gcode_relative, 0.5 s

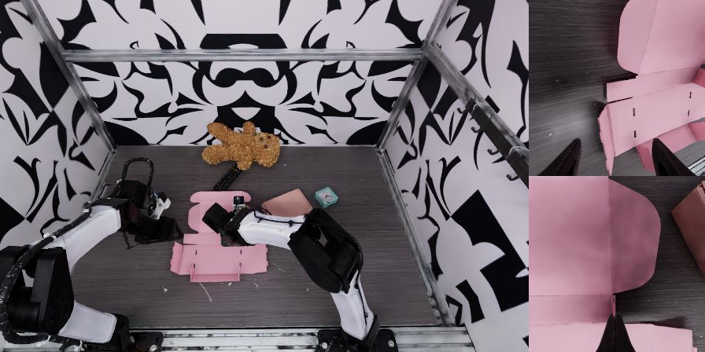R 311 9 43, 46 -1 -89, 0 -100 1, 1. L 285 219 84, 17 -39 -90, -9 -92 38, 66. Camera -120 -52 878, 63 -2 -78, -1 -100 1

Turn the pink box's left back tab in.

T1 G91 G1 X0.0 Y0.0 Z0.0 A0.0 B0.0 C0.0 S0.0
T2 G91 G1 X5.6 Y-3.5 Z-21.7 A-4.1 B0.2 C-1.4 S65.6
